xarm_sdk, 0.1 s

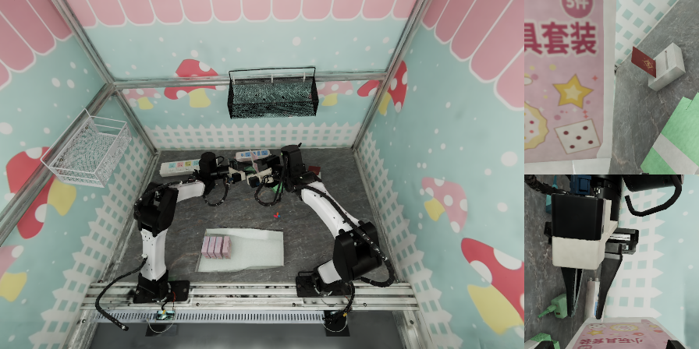R 374 -77 258, 54 72 -44, 52 12 84, 62. L 453 -37 168, 23 -97 -10, -56 -4 -83, 23. Camera -152 -93 922, 60 0 -80, -3 -100 -2
right.set_servo_cartesian([374.2, -77.4, 257.8, 117.5, -18.1, 134.3])
right.set_gripper_position(567)
left.set_servo_cartesian([453.4, -36.8, 167.9, -97.0, -33.4, -162.8])
left.set_gripper_position(207)

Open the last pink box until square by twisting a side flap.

right.set_servo_cartesian([378.6, -85.9, 257.1, 113.4, -27.5, 130.4])
right.set_gripper_position(529)
left.set_gripper_position(398)
